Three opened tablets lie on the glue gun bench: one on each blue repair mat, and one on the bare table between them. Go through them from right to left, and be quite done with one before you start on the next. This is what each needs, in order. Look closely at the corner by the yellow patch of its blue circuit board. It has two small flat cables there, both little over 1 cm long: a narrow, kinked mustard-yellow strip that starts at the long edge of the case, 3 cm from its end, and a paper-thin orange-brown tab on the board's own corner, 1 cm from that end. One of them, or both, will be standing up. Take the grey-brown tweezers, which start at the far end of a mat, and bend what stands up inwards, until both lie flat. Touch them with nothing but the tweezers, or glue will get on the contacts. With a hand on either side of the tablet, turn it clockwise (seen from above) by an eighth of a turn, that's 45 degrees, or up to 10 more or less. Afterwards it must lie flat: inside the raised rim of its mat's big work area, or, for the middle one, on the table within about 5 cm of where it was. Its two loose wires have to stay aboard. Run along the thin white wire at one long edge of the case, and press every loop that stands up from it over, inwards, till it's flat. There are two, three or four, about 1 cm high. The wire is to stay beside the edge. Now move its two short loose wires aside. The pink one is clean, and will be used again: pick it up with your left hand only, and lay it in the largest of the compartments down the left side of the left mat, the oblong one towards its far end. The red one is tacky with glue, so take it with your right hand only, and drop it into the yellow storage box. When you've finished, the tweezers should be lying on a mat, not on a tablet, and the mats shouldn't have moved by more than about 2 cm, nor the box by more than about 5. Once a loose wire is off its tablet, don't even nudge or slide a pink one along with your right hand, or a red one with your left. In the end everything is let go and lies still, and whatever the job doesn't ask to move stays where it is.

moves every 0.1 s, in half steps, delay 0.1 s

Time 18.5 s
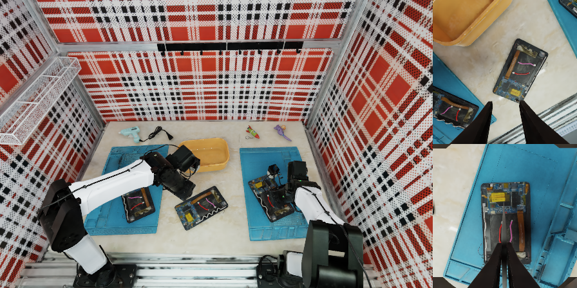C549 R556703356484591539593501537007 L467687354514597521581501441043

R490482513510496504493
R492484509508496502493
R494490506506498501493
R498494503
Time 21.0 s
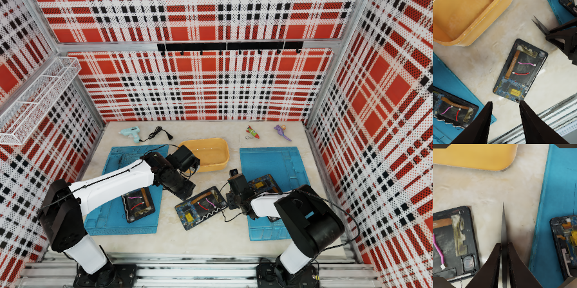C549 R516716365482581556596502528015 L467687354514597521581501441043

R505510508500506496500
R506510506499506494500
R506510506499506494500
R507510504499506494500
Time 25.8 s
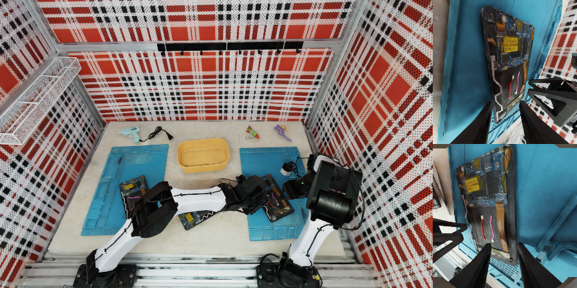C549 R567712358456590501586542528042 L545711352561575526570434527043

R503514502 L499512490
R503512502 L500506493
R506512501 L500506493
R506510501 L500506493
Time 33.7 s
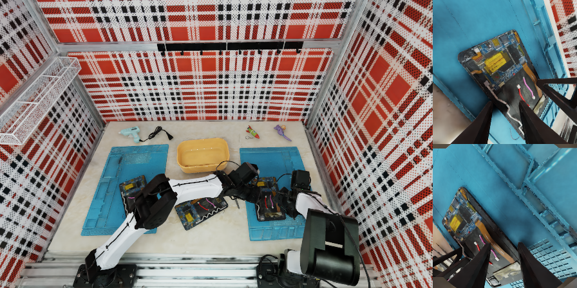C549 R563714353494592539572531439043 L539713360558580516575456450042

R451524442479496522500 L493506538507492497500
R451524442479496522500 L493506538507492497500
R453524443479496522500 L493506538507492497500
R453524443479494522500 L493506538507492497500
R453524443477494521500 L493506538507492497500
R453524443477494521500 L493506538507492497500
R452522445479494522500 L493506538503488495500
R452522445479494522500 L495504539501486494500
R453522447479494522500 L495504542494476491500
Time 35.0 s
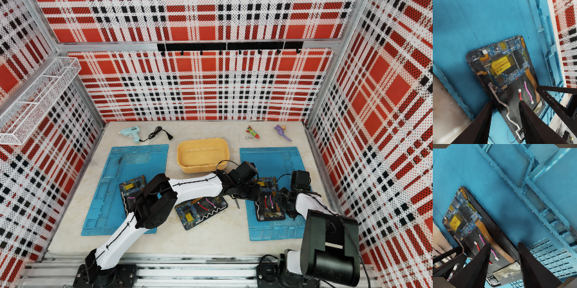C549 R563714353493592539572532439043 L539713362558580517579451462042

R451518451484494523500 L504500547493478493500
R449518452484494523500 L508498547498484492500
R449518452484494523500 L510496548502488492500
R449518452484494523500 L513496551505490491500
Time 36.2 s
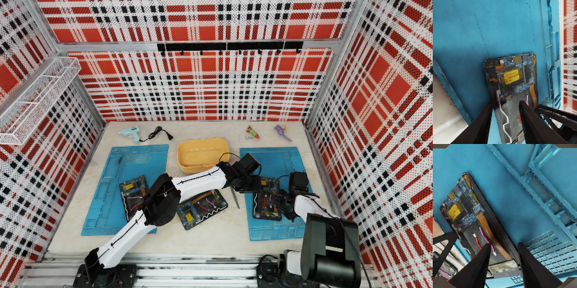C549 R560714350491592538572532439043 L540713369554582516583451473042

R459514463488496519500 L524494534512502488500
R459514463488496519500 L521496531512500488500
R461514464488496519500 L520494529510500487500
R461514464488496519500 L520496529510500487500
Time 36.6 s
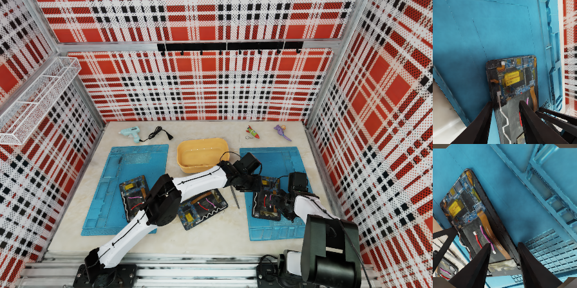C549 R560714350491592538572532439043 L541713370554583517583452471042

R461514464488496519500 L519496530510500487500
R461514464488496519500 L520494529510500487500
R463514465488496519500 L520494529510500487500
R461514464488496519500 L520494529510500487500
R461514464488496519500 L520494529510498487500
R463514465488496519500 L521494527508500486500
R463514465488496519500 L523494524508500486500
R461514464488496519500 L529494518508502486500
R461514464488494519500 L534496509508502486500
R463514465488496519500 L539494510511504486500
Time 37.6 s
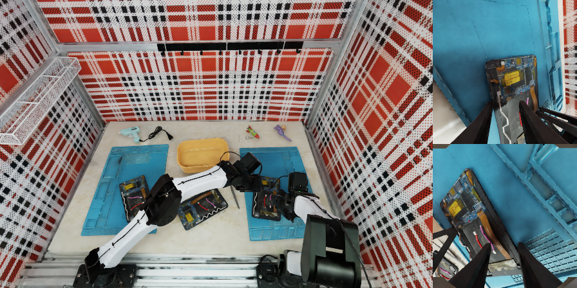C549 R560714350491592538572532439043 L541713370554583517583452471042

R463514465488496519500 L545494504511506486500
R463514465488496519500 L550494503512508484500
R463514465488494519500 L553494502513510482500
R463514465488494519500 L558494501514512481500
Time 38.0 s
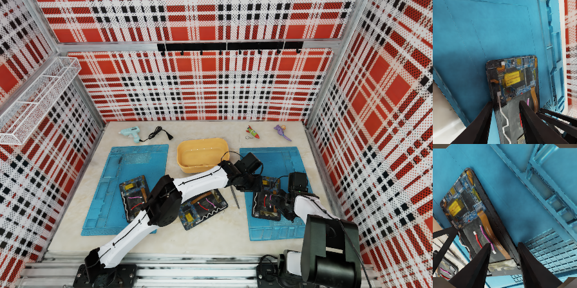C549 R560714350491592538572532439043 L541713370552584518584454470042

R463514465488494519500 L563494501515514479500
R463514465488496519500 L567494501515514479500
R464514466490496517500 L566494496514516478500
R464514466490496517500 L564494492513514480500
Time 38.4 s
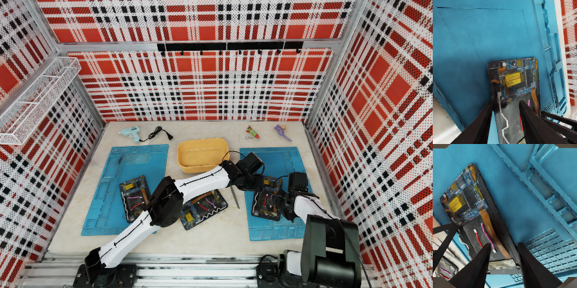C549 R560714350491592538572532439043 L544713372553582520583455465042

R500500500500500500500 L500500500500500500500
hold
hold
hold
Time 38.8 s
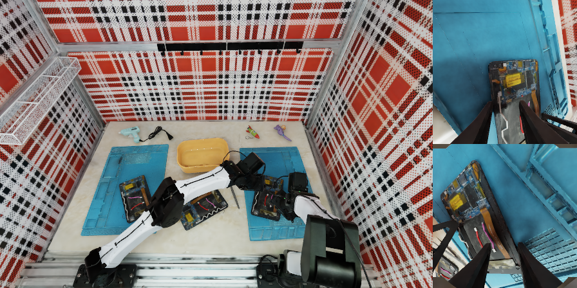C549 R560714350491592538572532439043 L544713372553582521583456465042

hold
L500500500
L500500500500500500500
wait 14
R497500498 L501500498
R490502494 L504500498
R484504488 L505500496
R476506483 L507500493
R469508478 L510500492
R468510476 L511500490
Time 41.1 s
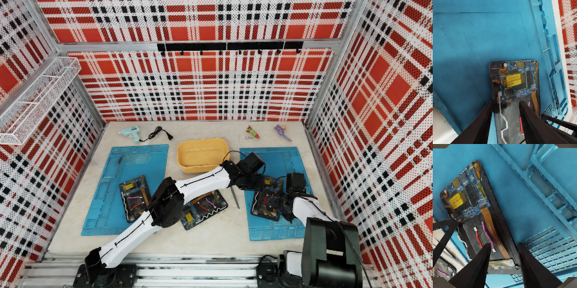C549 R558714349494592538573530439043 L544713372553582521583456465042

R468510476499500506500 L514500490
R473510479498500508500 L514500490
R477510481496500510500 L515498491
R482510484495500511500 L514498490
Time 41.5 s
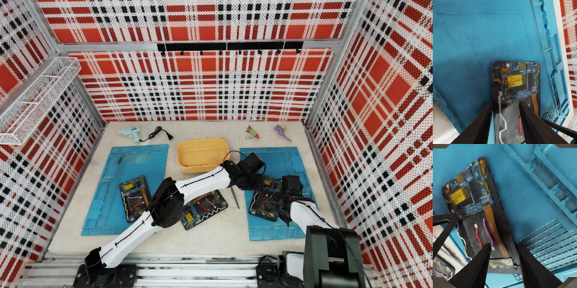C549 R557714348495592540574530439043 L543713372552583521583457465042

R486508484495500511500 L512498491
R501504491495498511500 L505496496
R515498498495498511500 L497494498
R524486503499498509500 L492484502
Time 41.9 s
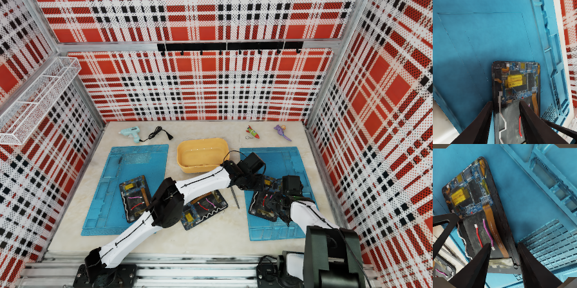C549 R557714348492592539572532439043 L543713372552583521583457465042

R532476508 L485472505500502496500
R533454511512498496500 L485452505501502494500
R530434516521498492500 L485430505504502490500
R516430527522506490500 L475406494509508494500
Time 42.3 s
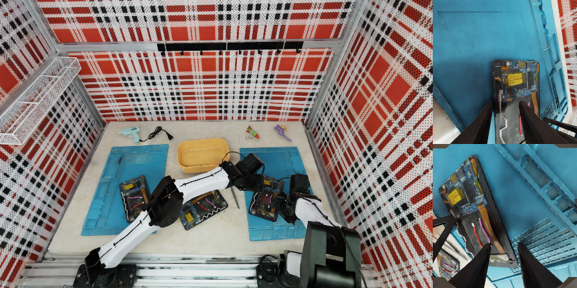C549 R559712346488592537571534438043 L542713371553583520583456465042

R507432535519514488500 L468382487516512493500
R486458550498540492485 L446370466530526497493
R469478561483562494485 L430368450540540499493
R460486572469584500480 L412388434550550503491
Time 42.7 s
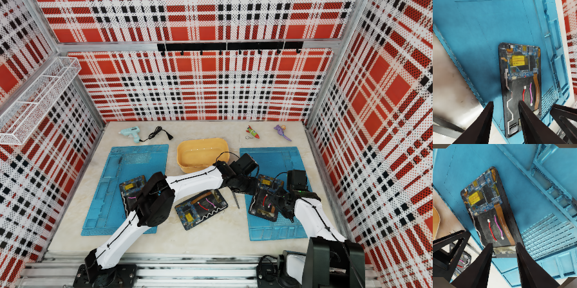C549 R554706350490592538568535436033 L532708364549585517582461458037

R464486574466602502487 L411412427557558502495
R467488569466604505485 L408434420564562502492
R468496560469602509491 L406446423567564501494
R482506536475582506494 L424450441566558496493
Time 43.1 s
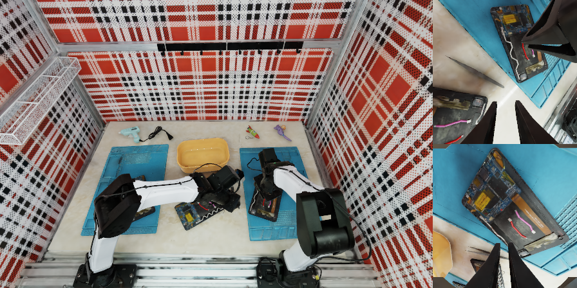C549 R541706363496598518532518407007 L509703343546587517565480427026

R493508519483562504500 L441452459562550491500
R504502509493540500500 L473454486551536487500
R510494511499524497500 L493460503540524485500
R512490515503514495500 L513456520528512485500
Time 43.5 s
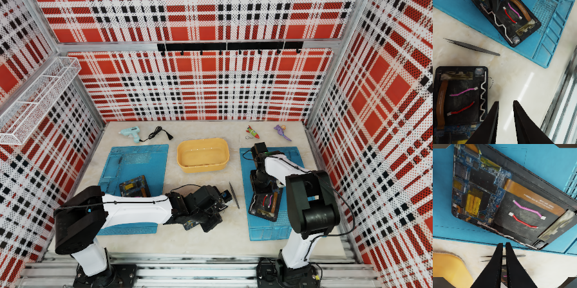C549 R539708363496600509510509401004 L498704334549584522547495412022

R513490517506508494500 L519454523521506485500
R513490517506506494500 L520450524517502484500
R513490517506504494500 L520452522516500486500
R511492516506502494500 L516454519513500487500
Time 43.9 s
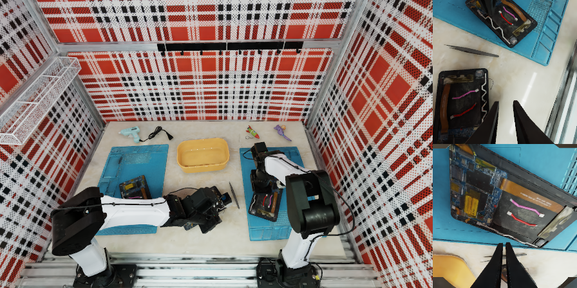C549 R539708363496600508506509401004 L498704334551582524543499410022

R513496510504502493500 L513456520513498487500
R510500506 L513462517512498488500
R509500505 L510474514507498493500
R505500503 L505490508
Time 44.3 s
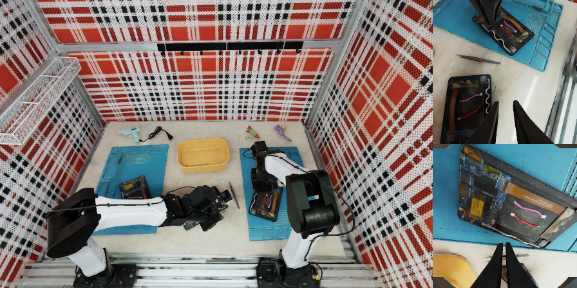C549 R540707364499600510505510401004 L500698336556578528544501410022

R502498504 L502498504
hold
hold
hold
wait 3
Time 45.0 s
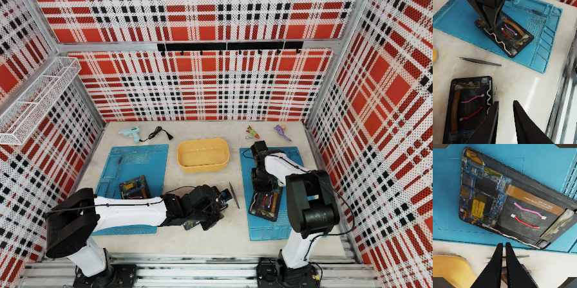C549 R540707365499599510505510401004 L500698336556578528544501410022

hold
L498504499
L498504499
L498506499
L498506499
L498506499
L498504499
L499504497
L499504497
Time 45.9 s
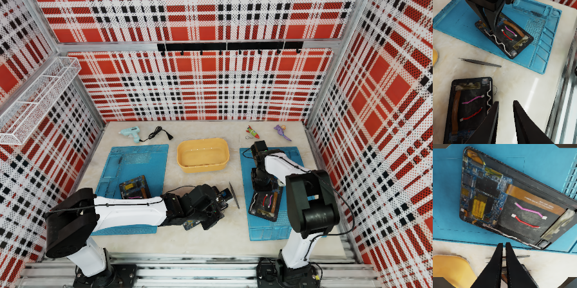C549 R540707365499599510505510401004 L501698336556578528544502410022

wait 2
R500506500
R500510500497500501500
R501522498493500500500
R500532496488500500500
R501538494487500499500
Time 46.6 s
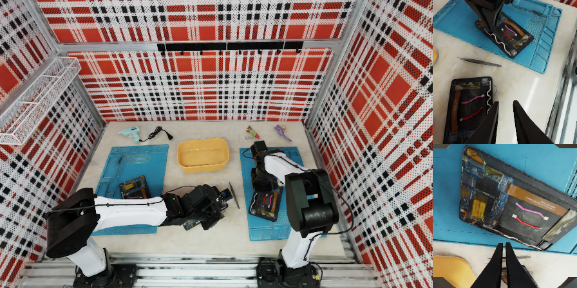C549 R540709365500600508505508401004 L500698336556578528544502410022

R502534497488500500500
R504532498488500500500
R504530498488500500500
R502528497490498501500
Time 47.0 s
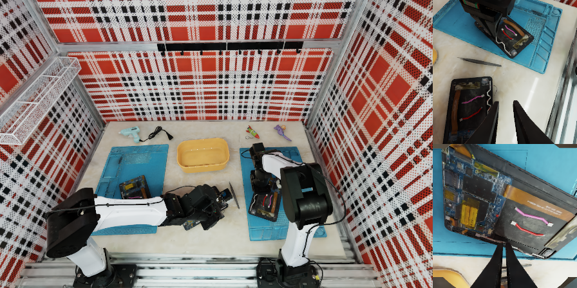C549 R540714365501600503505503400004 L500698336556578528544502410022

R501524494490498501500
R501510494497498501500
R501498491499498502500
R498482485506498501500
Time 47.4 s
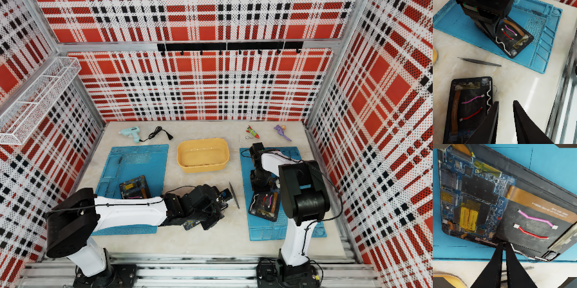C549 R540715366501600502505502400004 L500698336556578528544502410022

R494464480512498503500
R483466459511498505500
R476474448508500502500
R470498442499498502500
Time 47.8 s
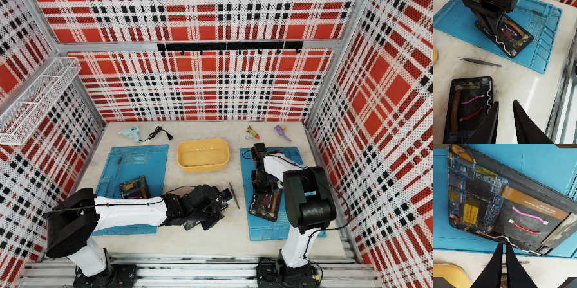C549 R540710363500600507505507400004 L500698336556578528544502410022

R472512443
R486522458493502500500
R493524472491502499500
R499524486491502499500
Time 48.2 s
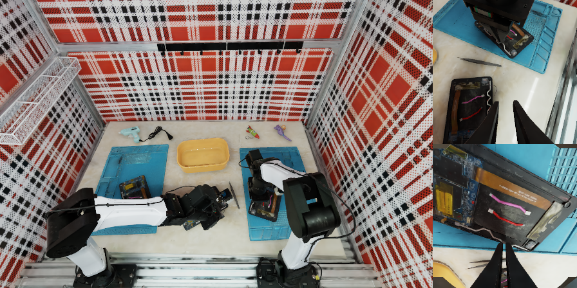C549 R536712356500600505506505400004 L500698336556578528544502410022

R501532487489502498500
R501534487488500497500
R500528488489500498500
R499506490497500501500
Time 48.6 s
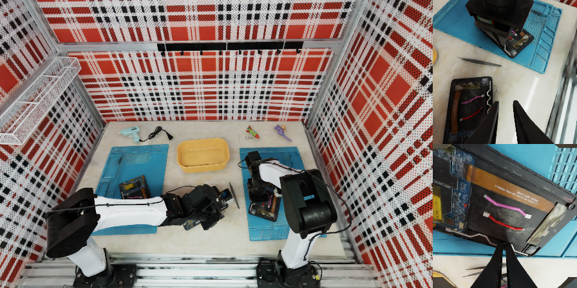C549 R537715356501600502506502400004 L500698336556578528544502410022

R499494490502500501500
R497468489510500504500
R497444489519500507500
R498438487520500505500
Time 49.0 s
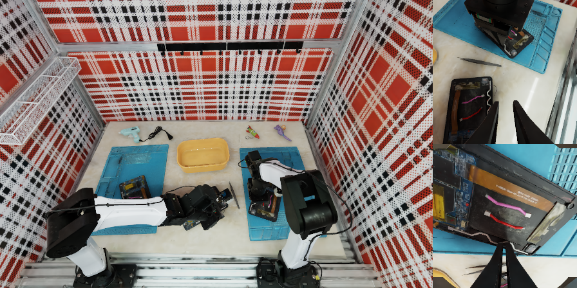C549 R536713356500600505506505400004 L500698336556578528544502410022

R498450485516500505500
R498480480
R501502475
R501508475491500499500
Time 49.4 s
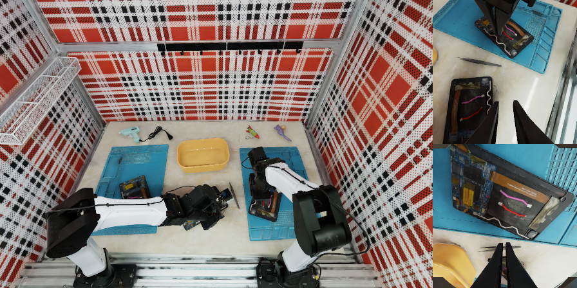C549 R536704358497599516505517402004 L500698336556578528544502410022

R500508477493500500500
R500508477493500500500
R499506478
R499504483
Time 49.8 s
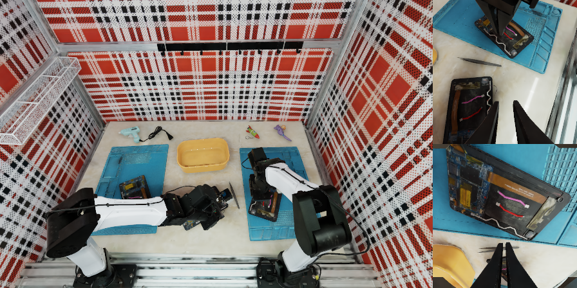C549 R536705356497599514505514401004 L500698336556578528544502410022

R497502489
R497498493
R498498496
hold
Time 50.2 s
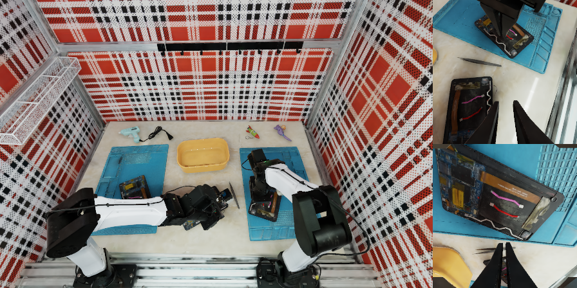C549 R536705354497599513505513401004 L500698336556578528544502410022

hold
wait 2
R511500502501492498500
R522498502500484496500
R553492502500464493500 L512504507501496498500
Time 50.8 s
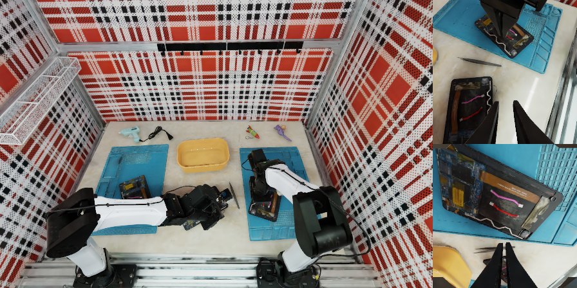C549 R536705354497599513508513401004 L500698336556578528544501410022

R582486501502446489500 L525508513501492498500
R609480502501424487507 L564510530503480495500
R622476500503406483507 L600502547506468490500
R625474499503394483508 L639490564509454485500
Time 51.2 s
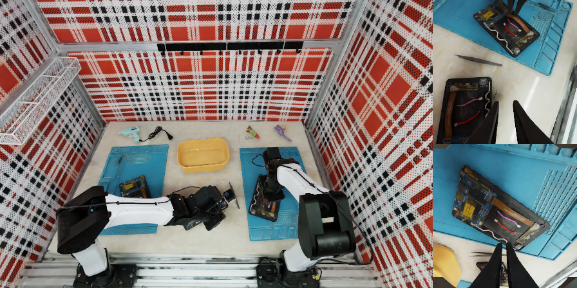C549 R552703355499599513532512406010 L507703339552580531549502413022

R624470504506386483500 L652486577512444481500
R620468511510382483506 L649484582510440483494
R617470516514382485500 L632490579508438486494
R603484516513394487505 L610498570508442491500
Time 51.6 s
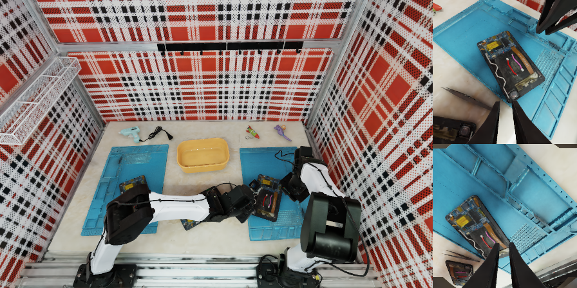C549 R571700354500599514567510427016 L532702348551573545566500425018

R588496517512404488500 L590508563508446495500
R558508517508426491500 L562522548504454500500
R536510518508444495500 L542532538502460504500
R521504523509464496500 L516534524502470508500
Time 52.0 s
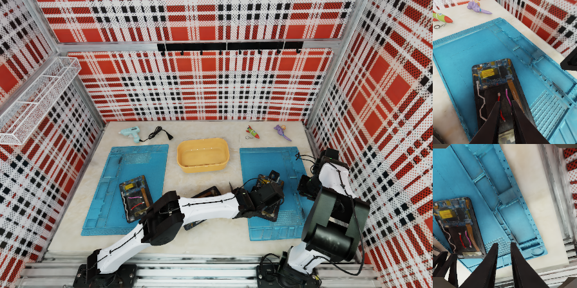C549 R585700353498599515591508460019 L552703359544568559583496444017

R516500524508478498500 L501530514501478510500
R514498523508488498500 L485520505501486510500
R512498522507492500500 L485508502502490508500
R514498523507496500500 L487500502503494507500
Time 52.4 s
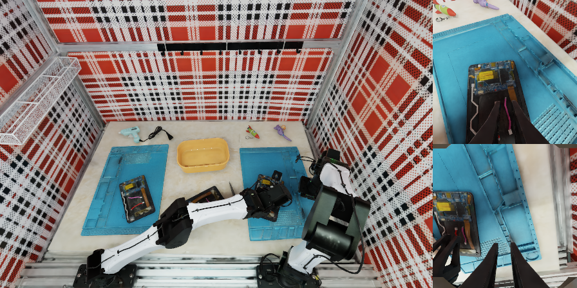C549 R585700353497599516595508469019 L553707361538569562587497450017

R514498523507496500500 L493498500502494504500
R512498519507498500500 L497494501
R507498511 L497496501
R503500507
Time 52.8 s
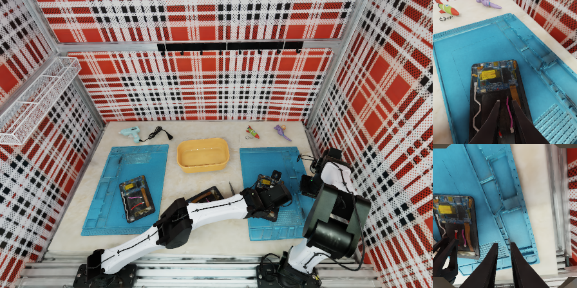C549 R586700356497598519595509470019 L553706361536569563588498452017

L496506500
L497506501
L499506502
hold
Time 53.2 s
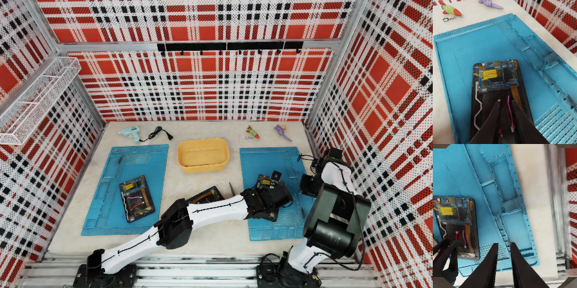C549 R586700356497598520595509471019 L552707361535569563588500452017

L502496501
L502492501
L502492501
L502492501
L502492501
L502492501
L502492501
L502492501
L502492501
L502492501
L502494501
L502494501
L502494501
L500496500
L501498498
L502502497
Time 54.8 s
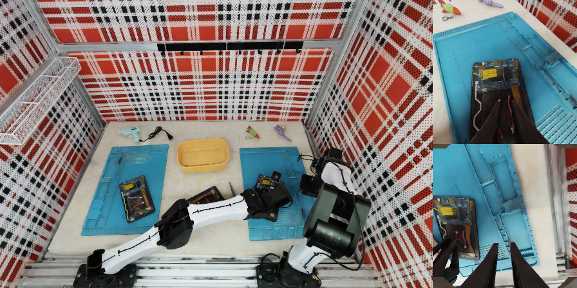C549 R586700356497598520595509471019 L552708361535569563588500452017

L502510492501502503500
L505516489
L504520486
L504522486500500504500
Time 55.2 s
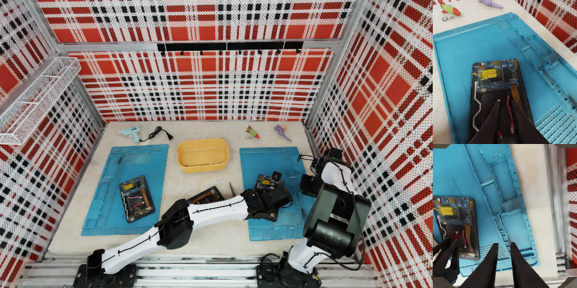C549 R586700356497598520595509471019 L553708360535569563588499452017

L502522489
L500522493
L495532497498500508500
L493536496498500508500
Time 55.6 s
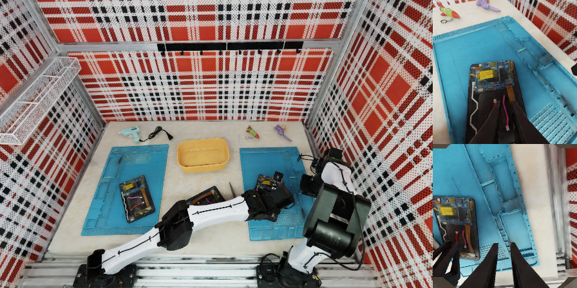C549 R586700356497598520595509471019 L554706359536568564588498452017

L493536496498500508500
L493538496498500508500
L493536496498500508500
L493528496498500508500
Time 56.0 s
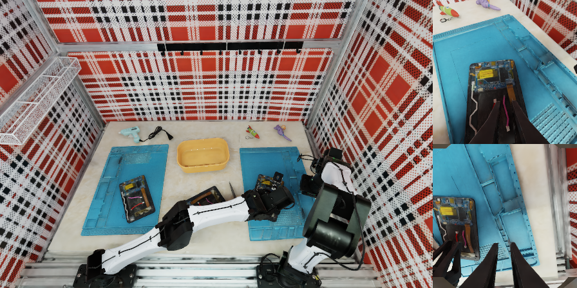C549 R586700356497598520595509471019 L554709359535569563588500452017

L497512498
L501494498
L504486500
L503488499
